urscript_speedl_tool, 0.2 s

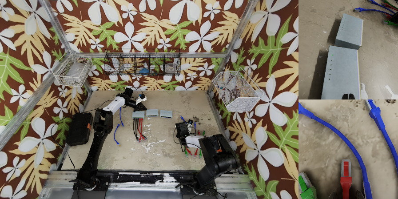R 250 872 415, 32 77 55, 87 0 -50, 24. L -46 816 602, 87 48 -9, 4 -26 -96, 0. Camera 886, -1 76 65, 100 2 0

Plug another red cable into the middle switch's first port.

speedl(in_tool([0.000, 0.000, 0.000, -0.01, 0.03, 0.03]), a=5) # right
rq_move(255) # right
speedl(in_tool([0.000, 0.000, 0.000, 0.00, 0.00, 0.00]), a=5) # left
rq_move(255) # left
